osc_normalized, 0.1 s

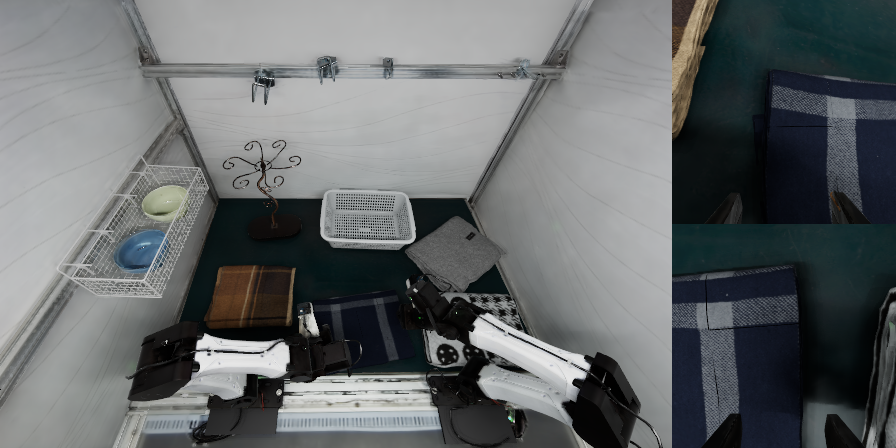R 194 -160 74, 43 21 -88, 11 -98 -18, 49. L 148 114 74, 70 -7 -71, 13 -97 22, 49. Camera -128 68 893, 64 -1 -77, -1 -100 1

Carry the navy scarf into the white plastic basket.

[0.000, -0.002, 0.000, -0.003, 0.001, -0.004, -0.12, 0.000, 0.000, 0.000, -0.003, 0.004, -0.002, -0.12]
